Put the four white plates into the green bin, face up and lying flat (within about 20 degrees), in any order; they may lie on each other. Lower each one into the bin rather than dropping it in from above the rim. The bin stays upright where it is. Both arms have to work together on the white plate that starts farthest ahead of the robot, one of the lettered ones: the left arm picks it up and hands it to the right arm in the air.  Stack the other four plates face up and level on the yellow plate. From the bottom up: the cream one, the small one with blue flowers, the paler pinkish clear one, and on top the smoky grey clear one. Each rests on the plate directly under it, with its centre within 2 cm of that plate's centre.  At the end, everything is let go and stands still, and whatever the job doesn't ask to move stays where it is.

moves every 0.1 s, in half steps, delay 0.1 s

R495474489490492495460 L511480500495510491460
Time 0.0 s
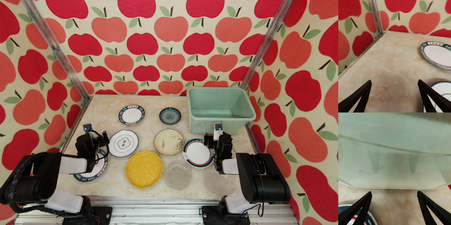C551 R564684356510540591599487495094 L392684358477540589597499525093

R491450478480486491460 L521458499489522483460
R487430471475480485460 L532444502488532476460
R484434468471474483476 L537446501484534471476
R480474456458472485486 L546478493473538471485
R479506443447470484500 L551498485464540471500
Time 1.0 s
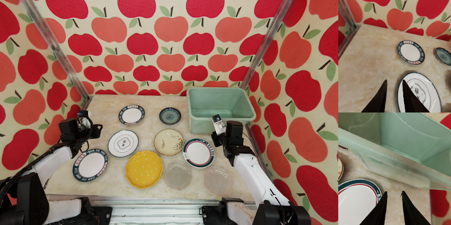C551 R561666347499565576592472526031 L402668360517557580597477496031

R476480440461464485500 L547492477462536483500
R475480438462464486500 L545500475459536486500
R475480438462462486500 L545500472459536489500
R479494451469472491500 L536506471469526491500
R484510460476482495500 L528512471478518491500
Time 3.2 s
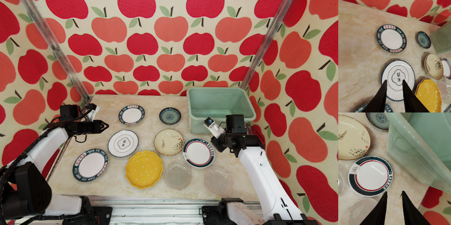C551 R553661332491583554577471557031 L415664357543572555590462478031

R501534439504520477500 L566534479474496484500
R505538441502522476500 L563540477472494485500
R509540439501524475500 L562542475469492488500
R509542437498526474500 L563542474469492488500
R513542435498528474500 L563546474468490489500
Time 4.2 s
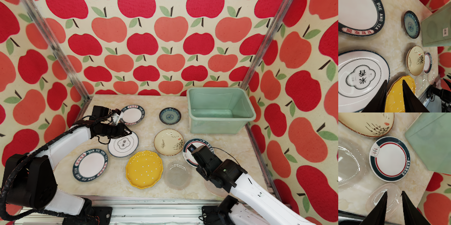C551 R541672307513584553571455555031 L446672349557576531582443489031

R528540433497532470500 L557532491476488501500
R529538434498532469500 L557528493476488501500
R529534434498530469500 L558526495479488501500
R529532437500528470500 L557528493477488502500
R534518460504526477500 L534522498484488504500
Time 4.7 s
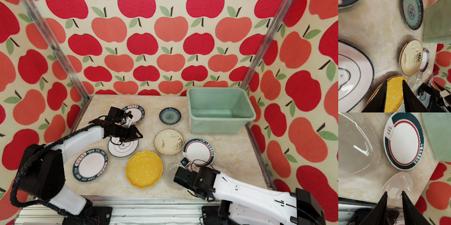C551 R537680294529585544568449553031 L460678346559579519580441498031

R529514464503524480500 L530520500484488504500
R528514463499520482500 L527518499486488505500
R523516460496514479500 L530522497486488505500
R524508472498512483500 L520520495489490505500
R525504477499512484500 L511520495489490505500
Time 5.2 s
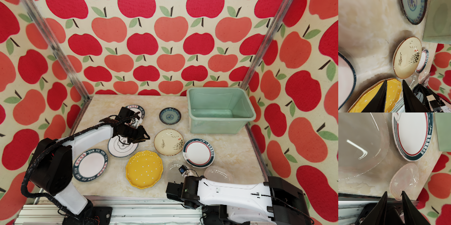C551 R536685286538583540568445549031 L469680344559580514580440505031

R526502481499510484500 L508518500491490505500
R525504480498508483500 L511518500491492505500
R527504482498508483500 L511518498493492507500
R526502484499506482500 L510516499493492507500
R526500484499506482500 L508516500493492507500
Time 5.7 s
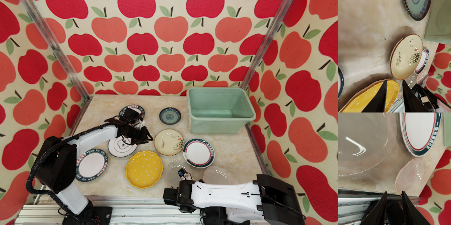C551 R535687282541584536569446548031 L473681343558580511580441509031

R526500484499504482500 L508516500493494507500
R529498490501504483500 L503518500493494507500
R531494495502504484500 L496518498493494507500
R533492500502504484500 L492516497494494508500
R531492501502502484500 L490514498496494507500
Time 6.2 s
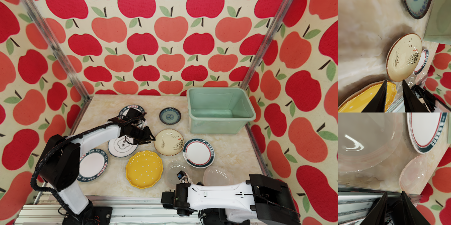C551 R534689280542584534569446548031 L475682343558581510580441510031

R531492501503502483500 L490514498496494507500
R532490502503502483500 L490514498496494507500
R530492502503500486500 L490512498497496506500
R523492504503500489500 L493510498497496506500
R517496503503498492500 L496506498
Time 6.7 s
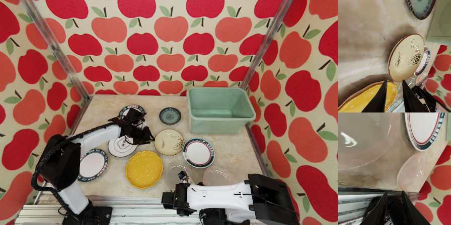C551 R536688279546582533568443547031 L475683343556582510581443513031

R513498505503498494500 L499504499
R510500505
R504500504
hold
hold
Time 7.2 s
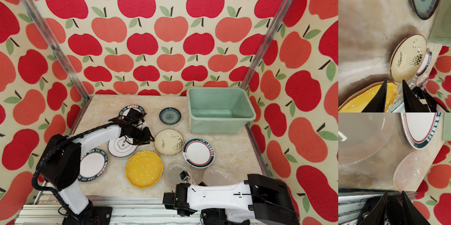C551 R538688280549580534566440546031 L474684343555583510582444514031

hold
hold
R508516512 L508520500
R516534523 L517540501
R522546529 L524554502
R513550532501496507500 L525560504
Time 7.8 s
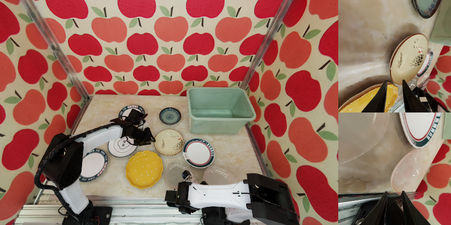C551 R542690281552579533564439546031 L476686343555583509582444514031

R499542528503494509494 L521546508501500499494
R489534524504494510494 L518532510503500497494
R481520518504494510500 L510516510506498497500
R484514512503494509500 L505504509506498497500
R486508508501496507500 L503500506
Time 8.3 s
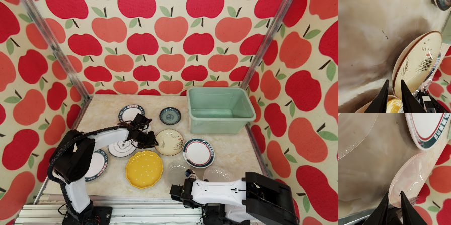C551 R545696285551579534564439546026 L479694343555583507582445514025

R490506507
R489504505
R489504505
R490504504501500504475
R494504503500500503475
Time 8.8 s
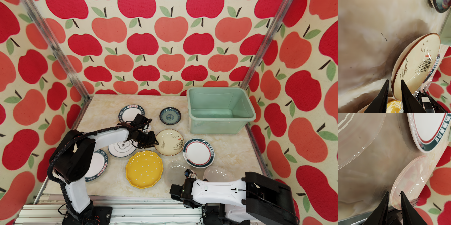C551 R544697285549580535565440547017 L479695344555583509582444514025

R497500503501500501492 L501498501501500499475
R497498500 L501498501501500499475
R497480500 L501494501501500499492
R497462500 L504490502500502497495
R499434499 L503472500500502497495
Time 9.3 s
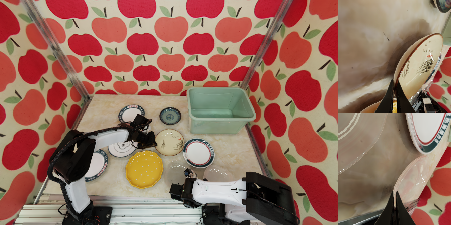C551 R544696286548580535566440546005 L479695343554583509582445514006

R504414496 L503456500500502497495
R513432493496500493496 L503444500
R522458491495500489496 L504436502
R524482491495500486496 L505432506506502495495
R517488492495500489496 L508428509507502493495
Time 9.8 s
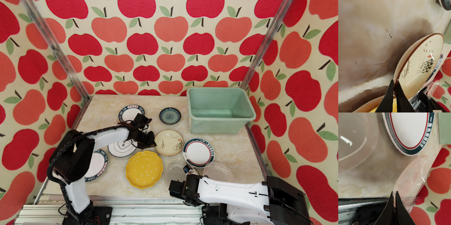C551 R542686286545582537568442546005 L478694342552585506584448517006

R511490495497500491496 L512426513510502490495
R507492496497500494497 L518422516510502488495
R503496497 L519418518512504486495
L522416521513504485495
L522420521513504485495
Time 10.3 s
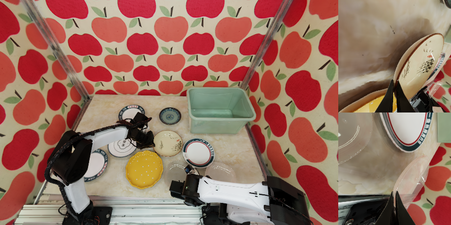C551 R544685286548580535565440547005 L476692341549587504585451518006

L521428519513504485495
L521432519513504485495
L522436518513504485495
L521434519515504483495
L522434521515504483495
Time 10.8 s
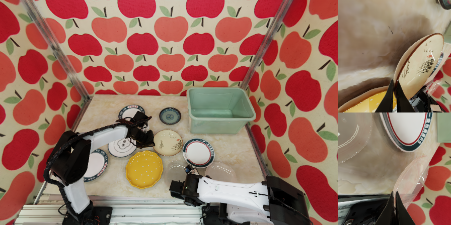C551 R544685286548580535565440547005 L476691341549587504585451518006

L521440519513504485495
L518456513510504488495
L511482503503502492495
L506502497
L503508497
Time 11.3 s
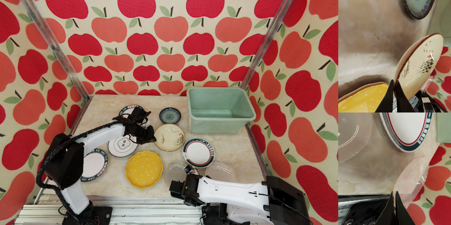C551 R544685286548580535565440547005 L479682344554583510582445514006

L501508499
L500510500
L500510500
L499510499
L497510497
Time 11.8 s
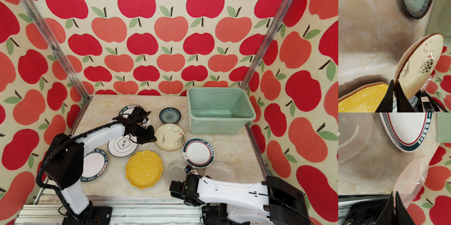C551 R544685286548580535565440547005 L480681344556583510582444513006

L497510497
L499508499
L499506499
L499506499
L479504481496514501495
L459500465494528500495
L442498444492542500495
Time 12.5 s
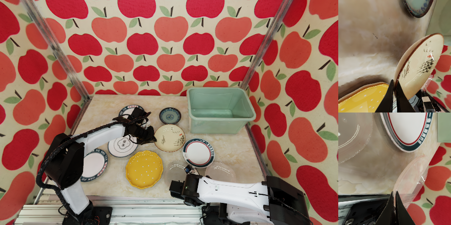C551 R544685286548580535565440547005 L479682343556583508582444511006

L427494431489548502495
L427486426490552501495
L432478419492556500495
L433474417493558498495
L433474417494558500495
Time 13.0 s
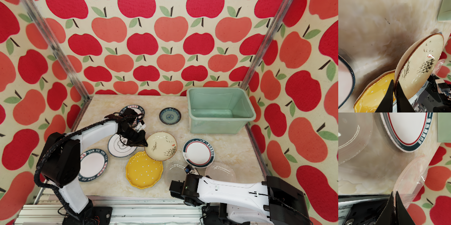C551 R544685286548580535565440547005 L467684337554584493584445495006

L451476431493544498495
L455476435493540501495
L458476438493538501495
L455476441493536501495
L462476448491528503495
